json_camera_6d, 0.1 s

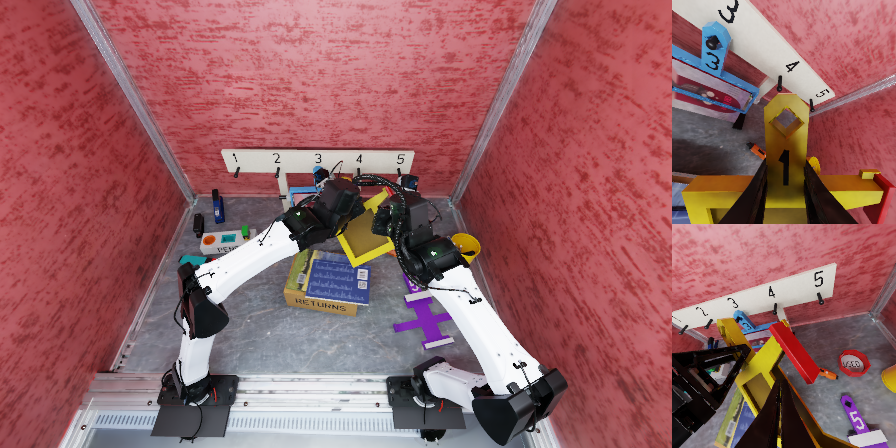R 127 -33 712, -12 -41 91, 96 18 21, 0. L 47 -64 764, 36 -36 86, 75 -44 -49, 34. Camera 881, 0 -63 -77
{"right": {"position": [0.127, -0.033, 0.712], "rotation": [0.246, -0.896, -0.369, 0.962, 0.180, 0.205], "gripper": 0.000}, "left": {"position": [0.047, -0.064, 0.764], "rotation": [-0.555, -0.824, -0.109, 0.750, -0.440, -0.495], "gripper": 0.034}}

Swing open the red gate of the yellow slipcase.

{"right": {"position": [0.128, -0.043, 0.706], "rotation": [0.068, -0.863, -0.501, 0.992, 0.005, 0.125], "gripper": 0.000}, "left": {"position": [0.047, -0.065, 0.763], "rotation": [-0.556, -0.824, -0.110, 0.747, -0.438, -0.500], "gripper": 0.000}}
